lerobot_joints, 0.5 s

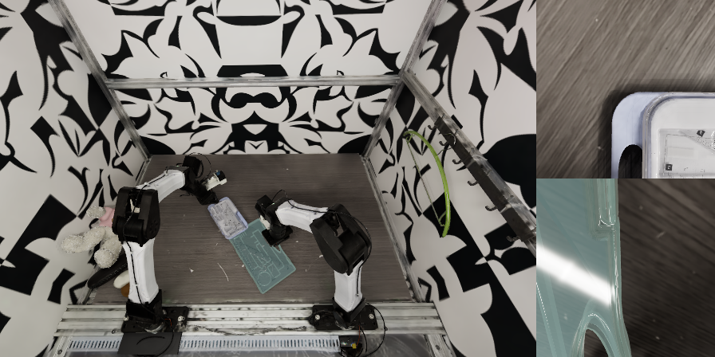R joints 39 110 69 -48 0 6, 261 -93 17, 1 1 -100, 55 -84 0, 19. L joints -7 124 93 -43 24 43, 447 170 41, 15 -44 -89, -82 -55 13, 21. Camera -117 -59 889, 62 0 -78, -1 -100 0
{"right_j1.pos": 39.4, "right_j2.pos": 109.6, "right_j3.pos": 68.9, "right_j4.pos": -48.5, "right_j5.pos": -0.1, "right_j6.pos": 5.7, "right_grip.pos": 21, "left_j1.pos": -7.3, "left_j2.pos": 124.5, "left_j3.pos": 92.6, "left_j4.pos": -42.9, "left_j5.pos": 23.8, "left_j6.pos": 43.3, "left_grip.pos": 23}

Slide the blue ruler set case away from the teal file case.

{"right_j1.pos": 39.5, "right_j2.pos": 108.9, "right_j3.pos": 69.0, "right_j4.pos": -48.9, "right_j5.pos": -0.1, "right_j6.pos": 5.8, "right_grip.pos": 20, "left_j1.pos": -6.7, "left_j2.pos": 125.6, "left_j3.pos": 91.4, "left_j4.pos": -40.0, "left_j5.pos": 23.9, "left_j6.pos": 44.0, "left_grip.pos": 23}
